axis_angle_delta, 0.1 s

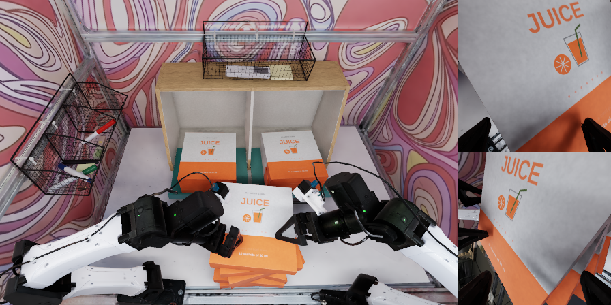R 104 -82 258, 1 72 -70, 33 -66 -67, 92. L 104 89 247, 30 -51 -81, -47 -82 34, 93. Camera -140 57 870, 63 4 -78, 6 -100 0

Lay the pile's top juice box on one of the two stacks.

right position: 0.5 0.3 0.3; rotation: 0.16 -0.96 -0.22 1.6; gripper: 9.2
left position: 0.3 0.0 0.1; rotation: 0.58 -0.56 0.59 1.1; gripper: 9.2
